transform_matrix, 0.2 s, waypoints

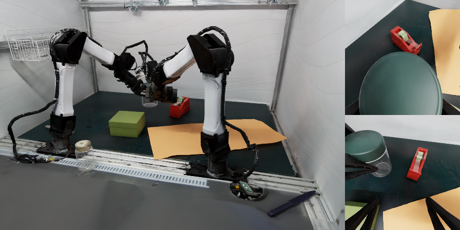R 326 -17 131, 78 14 -61, 18 -98 0, 94. L 421 93 126, 38 -63 -68, -86 -51 0, 79. Camera -679 -314 495, 89 22 -39, 24 -97 0
right matrix: 0.604 0.177 0.777 0.326 0.110 -0.984 0.138 -0.017 0.789 0.002 -0.614 0.131; gripper: 0.094
left matrix: 0.346 -0.858 0.379 0.421 -0.580 -0.514 -0.633 0.093 0.738 -0.001 -0.675 0.126; gripper: 0.079

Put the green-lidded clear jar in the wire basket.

right matrix: 0.604 0.177 0.778 0.326 0.108 -0.984 0.139 -0.017 0.790 0.000 -0.613 0.131
left matrix: 0.343 -0.860 0.377 0.419 -0.578 -0.510 -0.637 0.093 0.741 0.001 -0.672 0.126; gripper: 0.039
